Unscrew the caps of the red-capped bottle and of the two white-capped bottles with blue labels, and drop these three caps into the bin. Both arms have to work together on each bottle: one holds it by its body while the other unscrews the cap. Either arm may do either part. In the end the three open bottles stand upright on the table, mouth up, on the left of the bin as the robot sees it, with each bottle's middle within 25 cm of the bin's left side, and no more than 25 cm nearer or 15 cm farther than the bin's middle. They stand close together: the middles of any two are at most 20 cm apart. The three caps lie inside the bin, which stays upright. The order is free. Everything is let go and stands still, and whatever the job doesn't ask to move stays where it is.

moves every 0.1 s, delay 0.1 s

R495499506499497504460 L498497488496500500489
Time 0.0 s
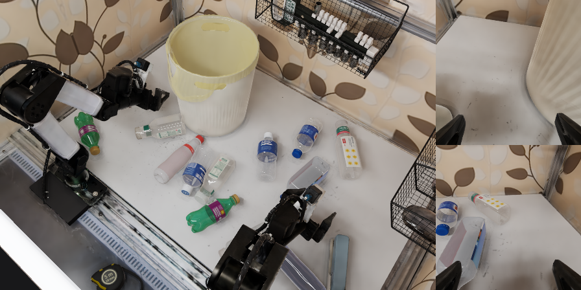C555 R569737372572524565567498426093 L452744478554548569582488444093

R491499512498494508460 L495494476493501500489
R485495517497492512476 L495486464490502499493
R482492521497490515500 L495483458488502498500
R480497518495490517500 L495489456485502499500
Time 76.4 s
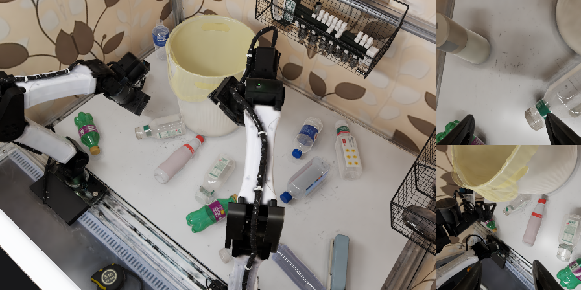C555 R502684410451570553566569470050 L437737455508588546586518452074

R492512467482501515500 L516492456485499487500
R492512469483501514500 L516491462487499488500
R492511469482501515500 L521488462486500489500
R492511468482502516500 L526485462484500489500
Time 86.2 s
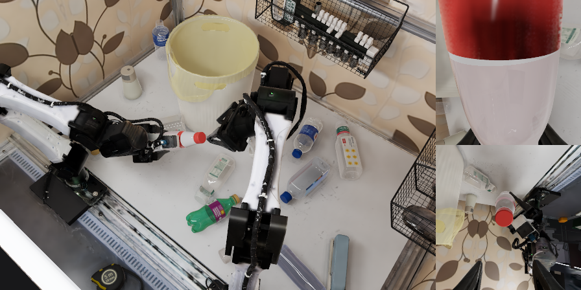C555 R500688394435568534459506409050 L467728415564559549507559420047

L507483497499500491490
L506486498499500493490
L504491498499500496490
L503495499
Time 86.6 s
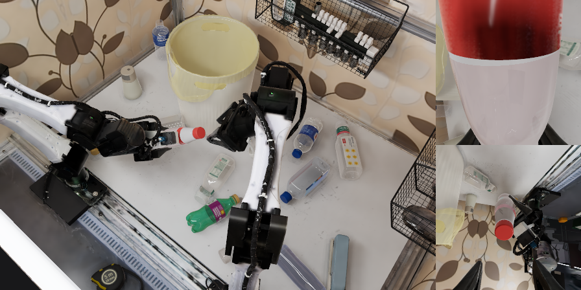C555 R500688394435568534459506409050 L468724414568555549511558419047

L502497499
L502497499
L501498499
L501499500
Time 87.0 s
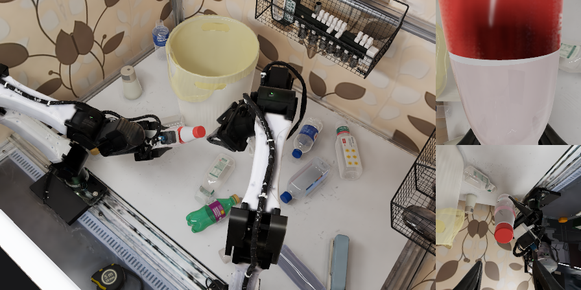C555 R500688394435568534459506409050 L468723414569554548512558419047

hold
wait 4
R494505504503498499500
R489510508505496498500
R485513511507493496500
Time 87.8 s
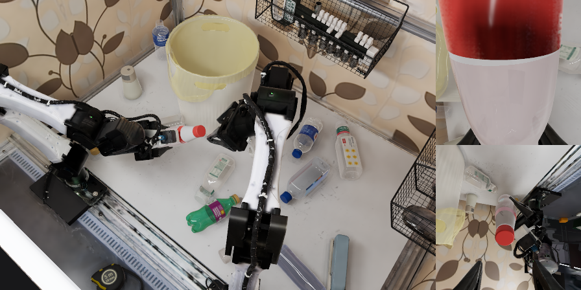C555 R500690395435568534459507409050 L468723414569554548512558419047

R483510511510491495500
R483508512511491495500
R484510512510491495500
R483511511508494496500
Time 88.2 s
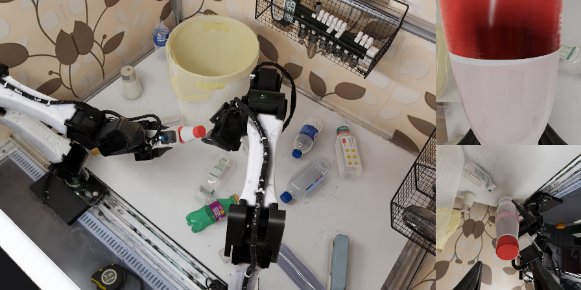C555 R495694398435568534467515407050 L469723414569554548511557419047

R483512511506496497500
R486512509504498498500
R489508507503499499500
R493503505
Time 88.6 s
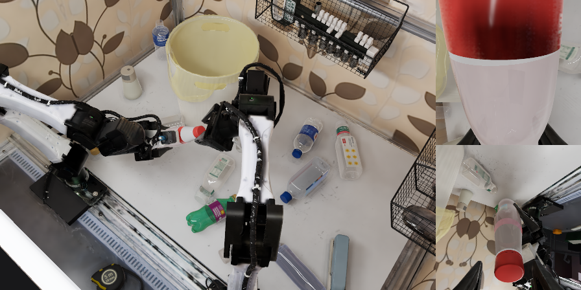C555 R491698401435568534471519406050 L469723414569554548511557419047

R495501503
R495500501
R495500499
R495500499
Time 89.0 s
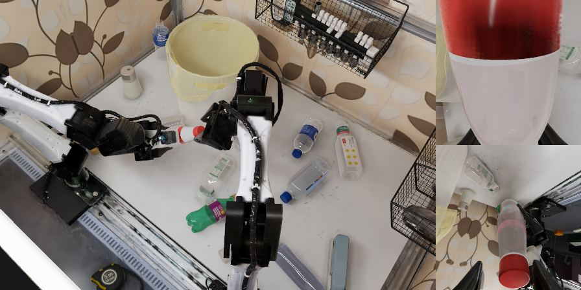C555 R491698402436568535471521407050 L469723414569554548511557419047

R495501498
R496501498
R498500499
R500498499
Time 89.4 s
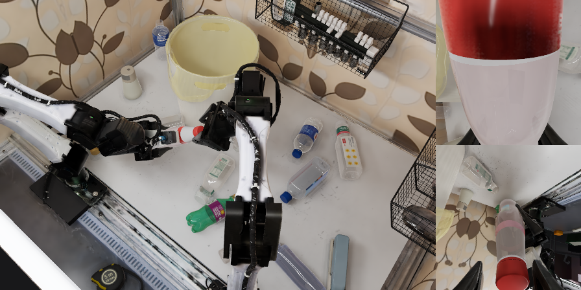C555 R490699402435568534471520406050 L469723414569554548511557419047

R500497499
R500497499501500500460
R500497499501500500460
R500497500501500500469
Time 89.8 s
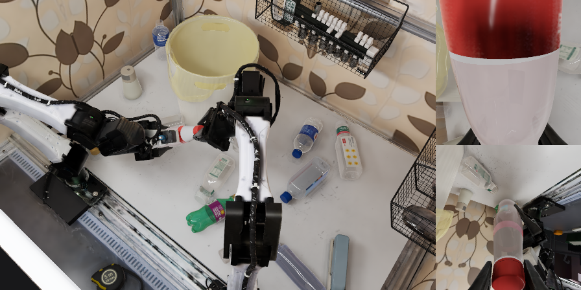C555 R490699401435568534471519406029 L469723414569554548512557419047

R501497500501500500472
R501497500501500500472
R501497500501500500472
R501497500509492496490
R500497500517483491490
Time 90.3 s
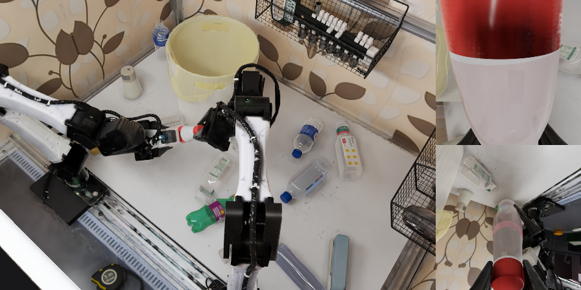C555 R490699401435568534472520406029 L469723414569554548512557419047

R500498500530470484490
R500498500539460479490
R500498500547452474490
R500498500552446472490
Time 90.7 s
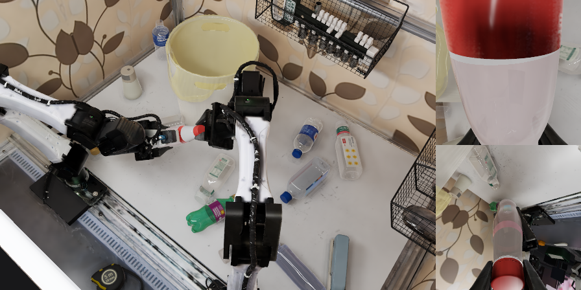C555 R490699401436568534506549413029 L469723414569554548512557419047

R500498501555444470490
R500498501556442469490
R500498500556441469490
R500498500557441469490
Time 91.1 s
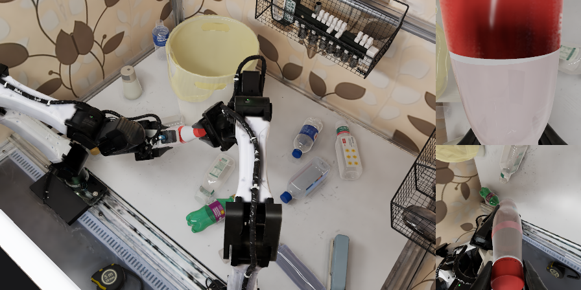C555 R489698401436569534558573464029 L469723414569554548512557419046

R500498501557441469490
R499497501557440469490
R498497502553444471490 L502498499
R497497502549448474490 L502497499
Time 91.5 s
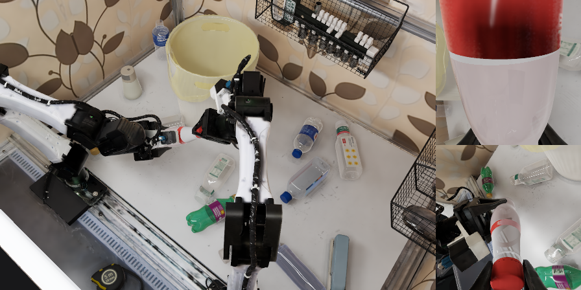C555 R490699401437569535577552536029 L468724414568555549511558419046

R501493500535463482490 L502497499
R505489497522476489490 L502498499
R510484495512487495490 L502497499
R513481492506492498490
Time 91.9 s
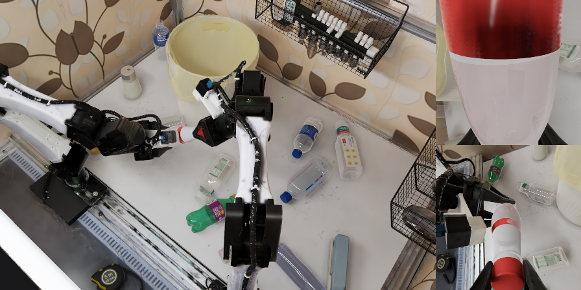C555 R491697400437569535568526569029 L469723414569554548512557419046

R510487493503495500490
R504493494501496502490
R498500494498496503490
R497500495498497503490
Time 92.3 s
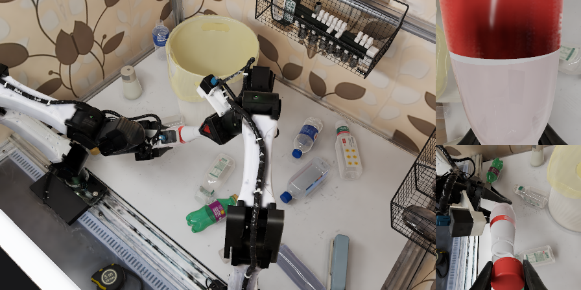C555 R494693399438569537567521571029 L469723414569554548512557419046

R497500496498497503490
R498500497498498503490 L498501501
R498500498499498503490
hold
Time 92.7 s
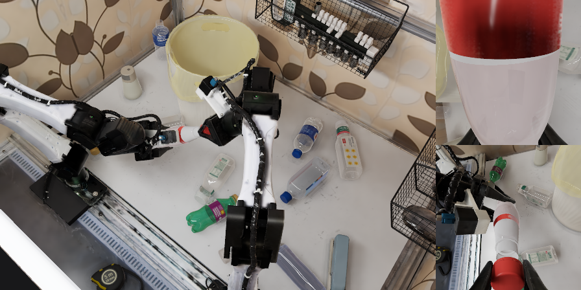C555 R494693398436569535565523572029 L469723414569554548511557419046

hold
hold
R500501502
R501502502
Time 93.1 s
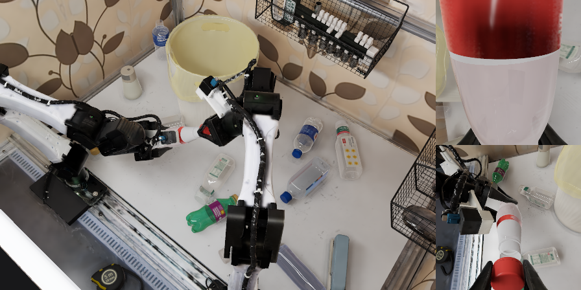C555 R493693398435568535564524573029 L468724414569555548511557419046

R501502501
hold
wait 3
R504496498 L491505512500496497490
R508491496 L482509523499493494490
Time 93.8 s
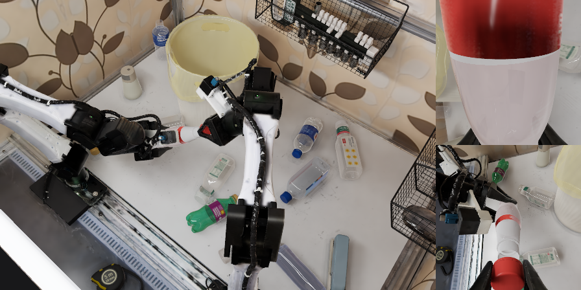C555 R493693398435568535564524573029 L468723414569554548511557419046

R507491496 L483510521499494495490
R505488500502503499490 L482510526500491493490
R502489503503504499490 L483507528500490491490
R502487505504506499490 L481509531500489490490
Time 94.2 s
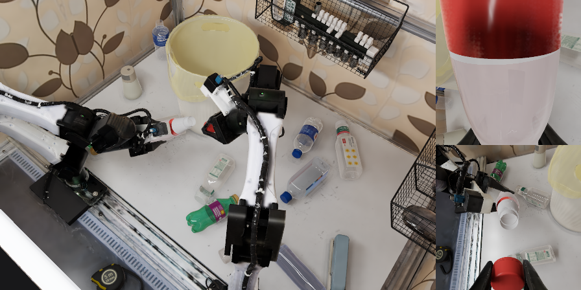C555 R496691398436568536565523572029 L461726422568549554524555420046

R503482511507508498490 L480504534501487488490
R505477517510510497490 L482501534501487487490
R505476515510510496490 L487500526501490490490
R505474520512511496490 L488498527501490489490
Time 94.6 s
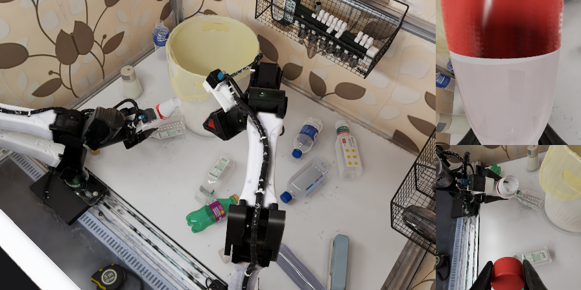C555 R497689402439567543570521568029 L453725434563540567546550427046

R504474523513512496490 L488496529501489488490
R503477521511510497490 L490499525501491490490
R503477525512510497490 L491496526501491489490
R503476529513511497490 L493492529501490488490
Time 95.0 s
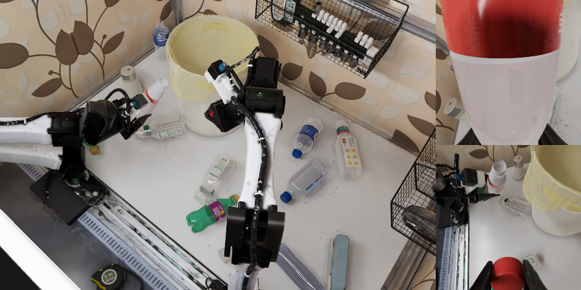C555 R498685408444565552576515564029 L448724443557533575560546435046

R502478527512510497490 L493493527501491489490
R502480529511511498490 L496491529500492489490
R503482532511511498490 L499491532500493489490
R504484534511511498490 L498491535499491489490
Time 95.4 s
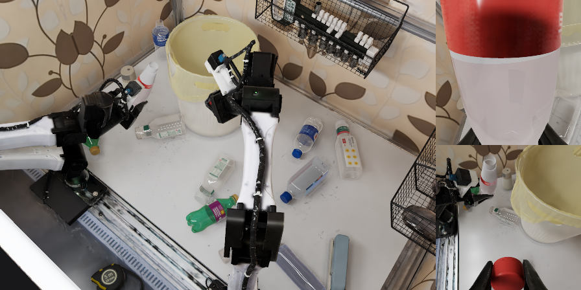C555 R498682413449561560580509560029 L444722452548528583573540444046

R503486536511511499490 L503489537499493488490
R503486536511512499490 L509483539500495486490
R503484537512512499490 L511478544501495484490
R502485528510509499490 L513476531503499485490
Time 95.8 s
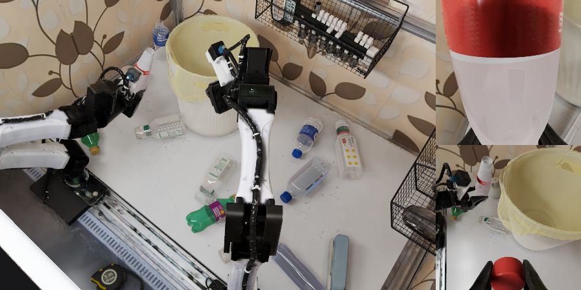C555 R499681422455557568585504553029 L441724467536531588582534454046

R503484530510510499490 L516479530504501485490
R503482532511510499490 L518481533504501486490
R501481534512511499490 L519485540503500488490
R501483535513511500490 L521490542503500488490
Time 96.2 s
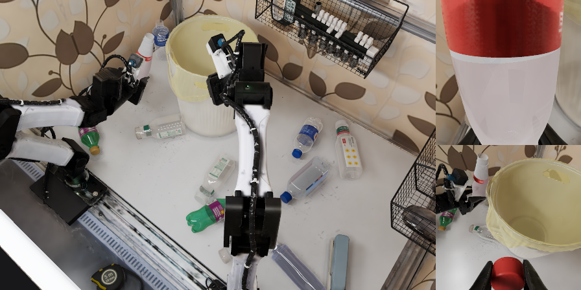C555 R499680430460554574588500548029 L444724477534531589586528457046

R502483536513512500490 L521492541504501487490
R502482536513512500490 L522491541505501486490
R502482536513512500490 L522496540505500486490
R502481535514512501490 L522499539506500486490
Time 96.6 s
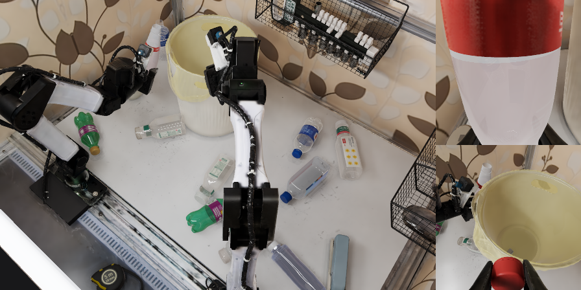C555 R499680438466550580591496541029 L449727490534530589589522459046

R502479534515512501490 L521502538506500486490
R502478534515512501490 L520507536506499486490
R502478534515512501490 L520510533506499485490
R502478532515512501490 L519512530506499485490
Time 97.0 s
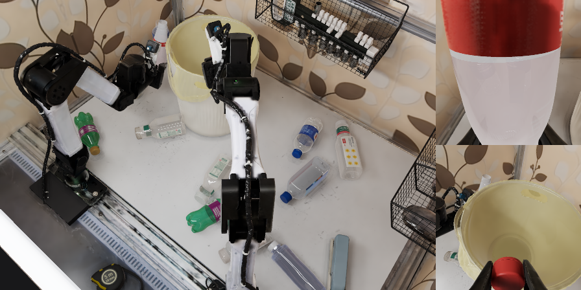C555 R499680447473543586594493533029 L455734500534526590591515462046

R502478532516513502490 L516517528506499486490
R502478533517513502490 L514519526506498486490
R501477529515512502490 L510514521506498488490
R502477527515511503490 L505514516506498489490
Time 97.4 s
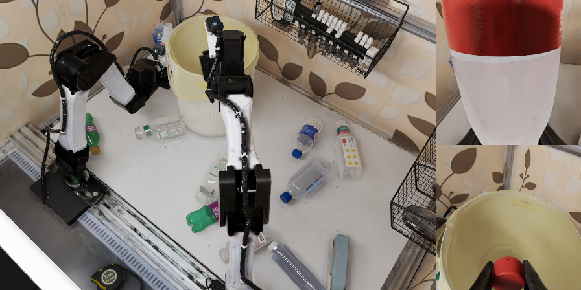C555 R499680455480537591596490525029 L461744508534523591593507464046

R502476523514511503490 L501511512507498490490
R502476520514510503490 L499513511506498492490
R501477517513509503490 L497514508505499494490
R500478514512508503490 L496510506504499495490
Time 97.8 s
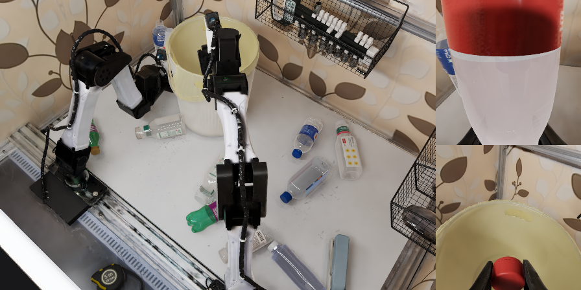C555 R499679460485531594598489519029 L462750510534519592594503465046

R500479512511507503490 L496507504504499496490
R500479510510506503490 L497507503503499497490
R500480509509505502490 L496507503503500497490
R500481507509505502527 L496509502502500498490
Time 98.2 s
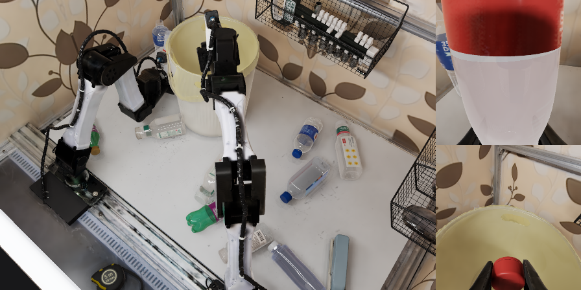C555 R499679462488528595598489516029 L462752511534516593594502465046

R499482506508504502527 L496510501
R499484505507504502524 L496511501
R498485504506504502500 L496509501
R498486504506504502500 L496507501
